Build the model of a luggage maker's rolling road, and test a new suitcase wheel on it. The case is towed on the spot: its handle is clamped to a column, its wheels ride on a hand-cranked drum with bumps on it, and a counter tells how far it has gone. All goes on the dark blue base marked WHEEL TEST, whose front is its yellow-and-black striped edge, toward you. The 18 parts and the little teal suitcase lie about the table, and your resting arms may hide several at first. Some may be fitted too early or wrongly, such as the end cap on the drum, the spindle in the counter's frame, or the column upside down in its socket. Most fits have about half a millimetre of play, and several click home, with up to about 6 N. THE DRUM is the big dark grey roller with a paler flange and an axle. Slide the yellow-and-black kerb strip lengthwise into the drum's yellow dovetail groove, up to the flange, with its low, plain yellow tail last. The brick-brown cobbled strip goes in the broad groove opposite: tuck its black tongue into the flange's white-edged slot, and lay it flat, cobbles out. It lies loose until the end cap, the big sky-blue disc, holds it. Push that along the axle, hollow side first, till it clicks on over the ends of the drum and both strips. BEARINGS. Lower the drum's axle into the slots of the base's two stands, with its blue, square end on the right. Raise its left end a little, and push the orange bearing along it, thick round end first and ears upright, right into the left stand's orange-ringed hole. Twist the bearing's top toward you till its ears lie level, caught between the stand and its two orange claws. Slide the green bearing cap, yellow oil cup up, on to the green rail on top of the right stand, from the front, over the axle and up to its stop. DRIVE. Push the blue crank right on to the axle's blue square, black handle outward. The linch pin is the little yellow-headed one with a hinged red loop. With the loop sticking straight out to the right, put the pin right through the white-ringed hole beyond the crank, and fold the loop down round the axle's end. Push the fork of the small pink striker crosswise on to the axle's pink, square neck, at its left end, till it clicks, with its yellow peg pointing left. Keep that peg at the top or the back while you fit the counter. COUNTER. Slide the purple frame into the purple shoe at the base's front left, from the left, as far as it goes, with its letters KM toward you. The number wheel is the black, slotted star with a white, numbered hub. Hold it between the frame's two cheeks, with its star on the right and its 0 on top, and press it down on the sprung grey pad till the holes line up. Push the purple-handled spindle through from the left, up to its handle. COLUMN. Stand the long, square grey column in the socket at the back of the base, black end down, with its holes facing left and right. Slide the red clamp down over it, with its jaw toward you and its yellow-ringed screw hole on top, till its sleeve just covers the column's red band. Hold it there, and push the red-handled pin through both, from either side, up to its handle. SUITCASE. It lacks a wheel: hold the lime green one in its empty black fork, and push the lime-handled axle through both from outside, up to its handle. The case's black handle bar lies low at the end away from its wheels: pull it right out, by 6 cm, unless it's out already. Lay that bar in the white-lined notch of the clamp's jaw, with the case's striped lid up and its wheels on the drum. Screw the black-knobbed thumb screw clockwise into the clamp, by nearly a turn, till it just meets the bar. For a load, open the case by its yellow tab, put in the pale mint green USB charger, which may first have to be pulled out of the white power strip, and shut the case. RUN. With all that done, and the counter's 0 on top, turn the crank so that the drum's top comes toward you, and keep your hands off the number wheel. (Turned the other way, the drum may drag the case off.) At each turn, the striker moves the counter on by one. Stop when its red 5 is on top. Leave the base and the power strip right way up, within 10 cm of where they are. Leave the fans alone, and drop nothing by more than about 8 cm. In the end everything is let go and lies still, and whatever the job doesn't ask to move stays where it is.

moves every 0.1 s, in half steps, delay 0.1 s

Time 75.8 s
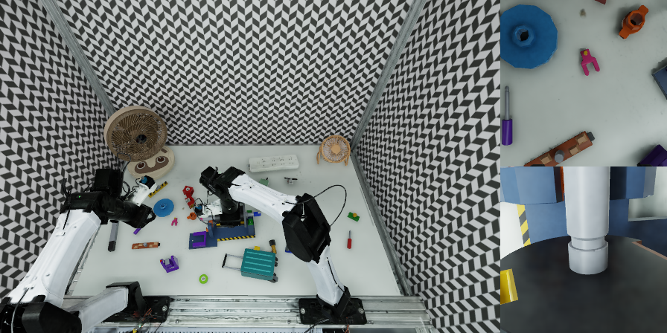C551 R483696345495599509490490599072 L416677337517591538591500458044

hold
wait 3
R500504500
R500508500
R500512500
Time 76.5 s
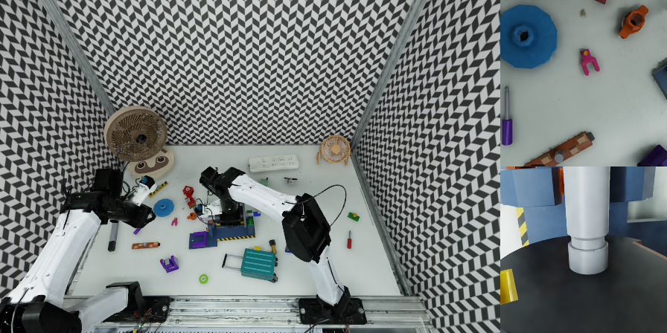C551 R482696345495599510489490599072 L416677337517591538591500458044

R498514500
R496514503
R494514503502498502490
R496514503
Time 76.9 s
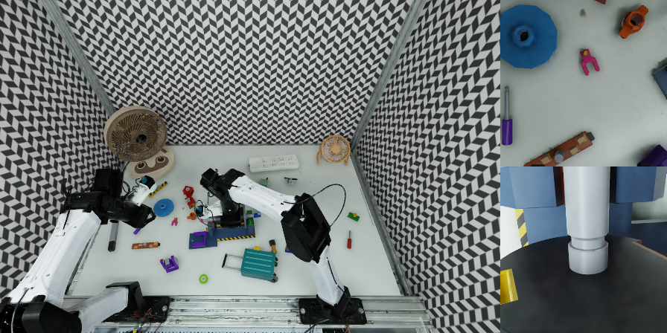C551 R483698345495599509489490599072 L416677337517591538591500458044

R496516501
R496512501
R496512503
R496512503
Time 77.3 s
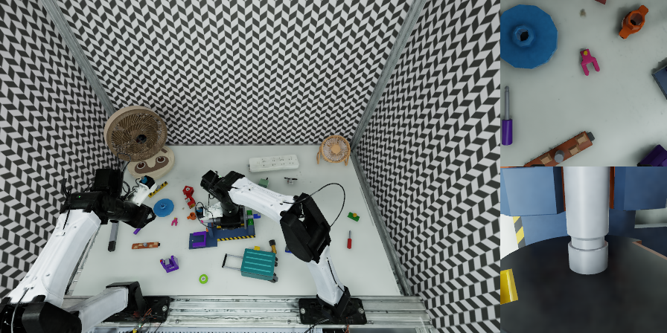C551 R482700345495599510489490599072 L416677337517591538591500458044

R498512500
R498514502
R500518502
R502520502
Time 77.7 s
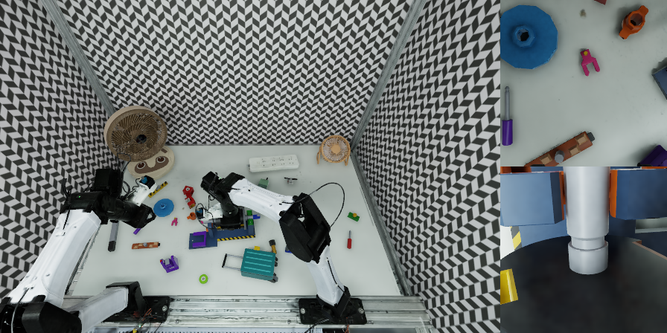C551 R482702345494599510489489599072 L416677337517591538591501458044

R502522502499502496490
R504522501499502492490
R504524501500502490490
R502522500498502490490
